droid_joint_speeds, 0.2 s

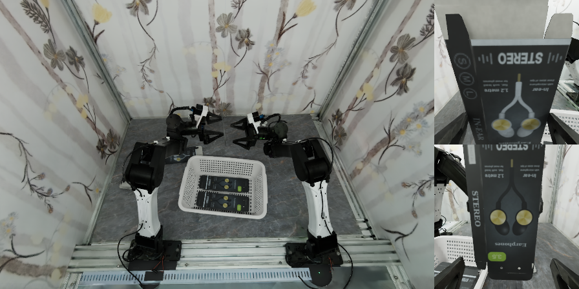R joints 16 134 82 83 -77 33, 432 -7 208, -9 99 11, 99 9 -5, 94. L joints -10 118 73 70 75 -26, 424 56 261, 3 -100 8, -100 -3 3, 89. Camera -155 44 883, 61 3 -79, 2 -100 -2

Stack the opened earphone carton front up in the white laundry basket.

[0.01, -0.01, -0.01, -0.02, 0.00, 0.00, 0.00, -0.02, 0.01, 0.01, 0.02, 0.02, 0.00, 0.08]
